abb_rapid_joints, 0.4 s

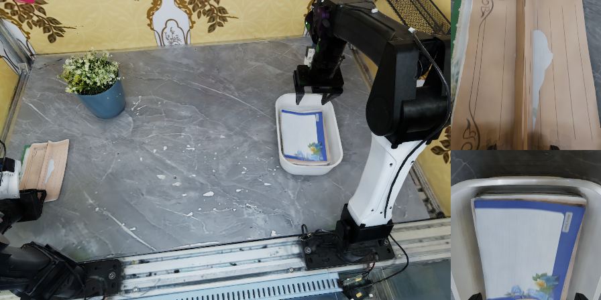R joints 1 111 93 -73 0 9, 359 -293 123, -2 0 -100, -13 -99 0, 64. L joints 53 75 15 -1 34 42, 216 431 23, 69 -1 -72, 1 -100 2, 36. Camera -115 -13 702, 51 -6 -86, -12 -99 0
T_ROB_R: MoveAbsJ [1.2,110.9,92.7,-73.3,-0.2,9.0], vmax, fine, tool0;
T_ROB_R: g_MoveTo 63.7;
T_ROB_L: MoveAbsJ [52.5,75.1,15.3,-0.6,33.5,42.2], vmax, fine, tool0;
T_ROB_L: g_MoveTo 35.8;

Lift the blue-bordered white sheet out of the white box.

T_ROB_R: MoveAbsJ [1.4,115.1,78.4,-55.4,-0.5,9.2], vmax, fine, tool0;
T_ROB_R: g_MoveTo 64.5;
T_ROB_L: MoveAbsJ [48.7,51.7,23.9,-31.1,32.5,40.6], vmax, fine, tool0;
T_ROB_L: g_MoveTo 36.2;
